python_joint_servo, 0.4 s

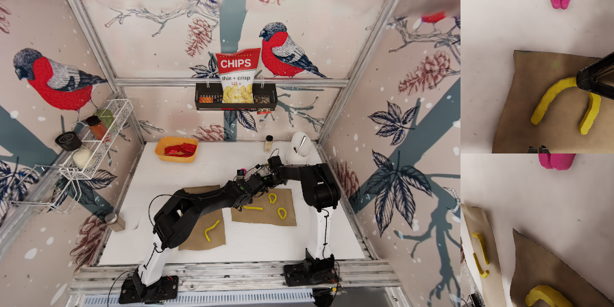R joints 9 122 72 -22 -52 20, 391 -116 28, 7 81 -58, -4 -58 -81, 0. L joints -55 123 92 -36 -24 -46, 336 -63 62, 55 -5 -83, -8 -100 1, 0. Camera -112 35 858, 67 -7 -74, -8 -100 2
right.servo_j([0.152, 2.134, 1.248, -0.392, -0.908, 0.349])
right.gripper.move(0.000)
left.servo_j([-0.965, 2.146, 1.604, -0.624, -0.425, -0.801])
left.gripper.move(0.000)

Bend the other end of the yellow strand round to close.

right.servo_j([0.148, 2.153, 1.251, -0.380, -0.906, 0.342])
left.servo_j([-0.898, 2.231, 1.698, -0.595, -0.400, -0.743])
